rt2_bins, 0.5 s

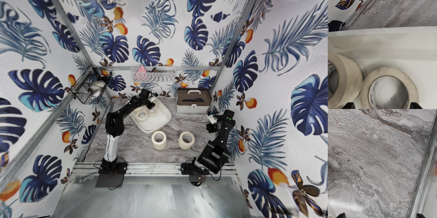R 265 -445 164, 42 0 -91, 28 -95 12, 64. L 526 43 151, 55 -32 -77, -72 -65 -24, 52. Camera -152 -79 891, 64 1 -77, 1 -100 0

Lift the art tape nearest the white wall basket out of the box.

0 128 128 128 128 128 128 77 158 150 124 128 124 133 111
